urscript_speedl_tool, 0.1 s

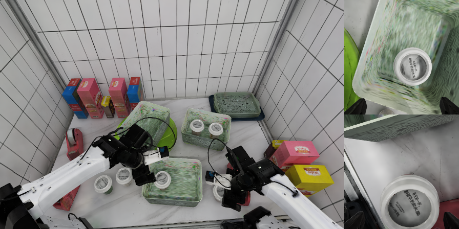R 195 730 229, -24 97 6, 32 2 95, 92. L -97 669 299, 39 92 11, 26 0 -96, 85. Camera 818, -2 75 66, 100 2 0

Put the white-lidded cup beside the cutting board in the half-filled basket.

speedl(in_tool([-0.001, 0.004, 0.042, 0.00, 0.00, 0.00]), a=5) # right
rq_move(0) # right
speedl(in_tool([-0.141, -0.042, -0.047, 0.07, 0.32, -0.21]), a=5) # left
rq_move(17) # left
